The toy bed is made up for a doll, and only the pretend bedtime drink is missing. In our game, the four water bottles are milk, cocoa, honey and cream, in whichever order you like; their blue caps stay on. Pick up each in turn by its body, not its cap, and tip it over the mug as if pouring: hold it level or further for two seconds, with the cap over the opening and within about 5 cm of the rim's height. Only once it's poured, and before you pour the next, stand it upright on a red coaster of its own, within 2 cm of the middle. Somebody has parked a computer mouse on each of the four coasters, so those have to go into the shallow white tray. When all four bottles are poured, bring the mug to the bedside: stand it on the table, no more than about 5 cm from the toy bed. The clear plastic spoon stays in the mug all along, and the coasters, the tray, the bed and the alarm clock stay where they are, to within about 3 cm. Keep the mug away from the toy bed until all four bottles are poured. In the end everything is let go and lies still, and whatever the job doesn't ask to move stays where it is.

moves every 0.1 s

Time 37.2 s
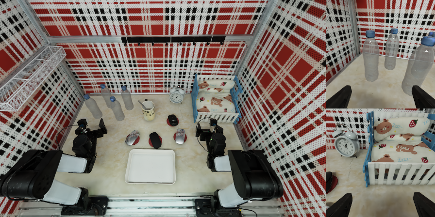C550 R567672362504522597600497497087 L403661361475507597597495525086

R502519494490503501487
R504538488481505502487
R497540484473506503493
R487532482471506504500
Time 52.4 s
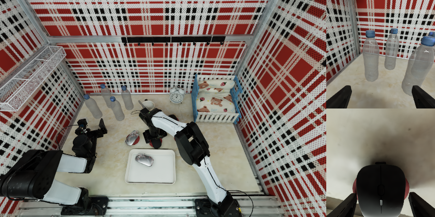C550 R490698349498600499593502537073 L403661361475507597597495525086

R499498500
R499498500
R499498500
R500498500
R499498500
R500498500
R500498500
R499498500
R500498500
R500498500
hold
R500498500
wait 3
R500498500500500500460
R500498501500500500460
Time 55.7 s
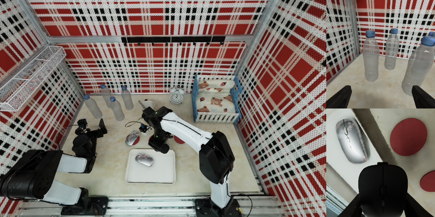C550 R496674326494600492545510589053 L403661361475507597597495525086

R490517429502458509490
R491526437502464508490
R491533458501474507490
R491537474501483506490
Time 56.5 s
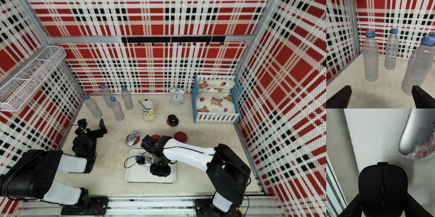C550 R497690304493599489509511599053 L403661361475507597597495525086

R495523495498497501490
R498522494498497500490
R501519493498498499490
R505517492498498498490
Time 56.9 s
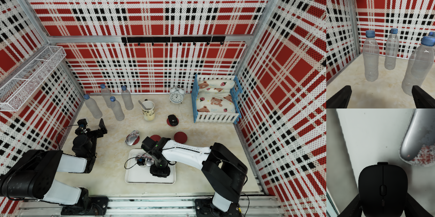C550 R496694305493599489509511599053 L403661361475507597597495525086

R509516491497499495490
R512515490497499493490
R511514491497499494490
R510512491497499495490
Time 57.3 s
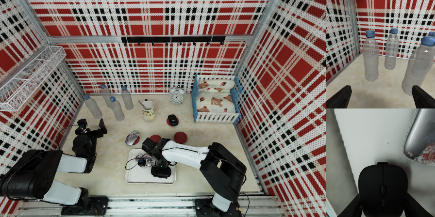C550 R498696304495599488509512599053 L403661361475507597597495525086

R508511491497499495490
R507510492498499496490
R507510492498499496490
R506509493498499496490
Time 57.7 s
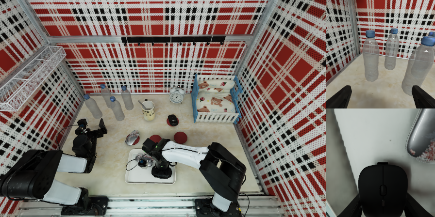C550 R499696303496599488509513599053 L403661361475507597597495525086

R505508494498499497490
R503505496
R502502498
hold
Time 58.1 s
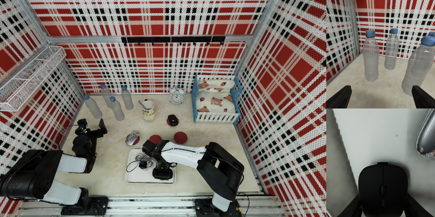C550 R500698302499599486509514599053 L403661361475507597597495525086

hold
R500500499500500500514 L500500500500500500487
R500500499500500500512 L500500500500500500487
R500500499500500500511 L500500500500500500493
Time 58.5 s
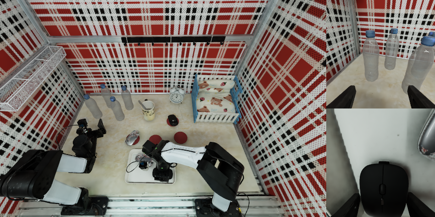C550 R500699302499599486509514599064 L403661361475507597597495525074

hold
hold
hold
R504496498499500498500 L503519498490501501500
R508494495498500497500 L505537496481502502500
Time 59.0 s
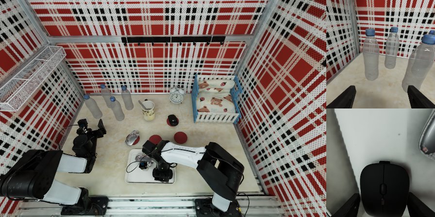C550 R500699301500599485509514599064 L403664361475511596597496525074

R508484495498500497500 L516545491471507504500
R506475497 L527543487467511505500
R503466499499500499500 L537532484465515506500
R500459501 L541529483464517506500
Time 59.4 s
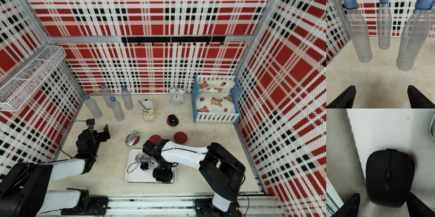C550 R503694300505598483510517598064 L411671359484535592599504515074

R499453503501501501500 L542531477459519506500
R500450504502502501500 L543534470455520507500
R500451519505508502500 L545533463450521508500
R500455533508514503500 L547529458447522508500
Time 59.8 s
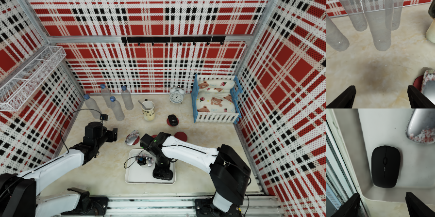C550 R501682303502599485512515598064 L427675355499565576599510492074

R505464555510523504500 L548524458446523508500
R510473572511530505500 L548523457445524509500
R515484582510534504500 L546519466453521508500
R516494585509535503500 L543512476461519507500
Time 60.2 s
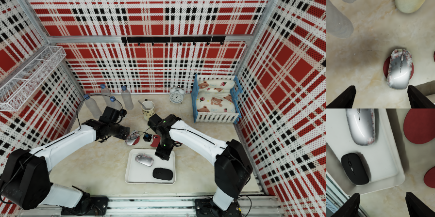C550 R505674324495600495541507591064 L445677352508591541594507466074

R516502585508536503500 L530508483473513505500
R516503586509536504500 L520505489482509504500
R516500588511536505500 L507504486488505503500
R516499589512536506500 L502503488492503502500
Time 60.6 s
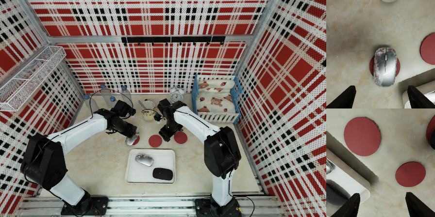C550 R512677349492600503572503570064 L451678351508596526591503458074

R517499589512535506500 L500502489494502501500
R518500588512535506500 L500502492495502501500
R516500578512529506500 L501501493496502501500
R515499567511524505500 L501501494496502501500
